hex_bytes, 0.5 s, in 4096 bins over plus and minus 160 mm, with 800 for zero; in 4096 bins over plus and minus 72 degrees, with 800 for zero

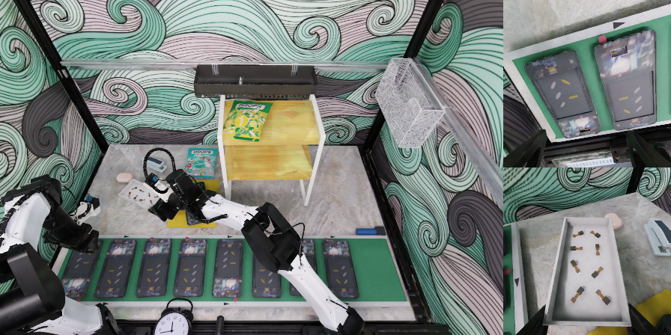R -308 791 523, -79 52 33, 39 1 92, 74. L -476 755 347, 1 100 -1, 97 -1 -26, 77. Camera 887, 0 76 65, 100 -1 0

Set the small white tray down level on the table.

6A7861A4880C7F77FEA538008008008008008002C1
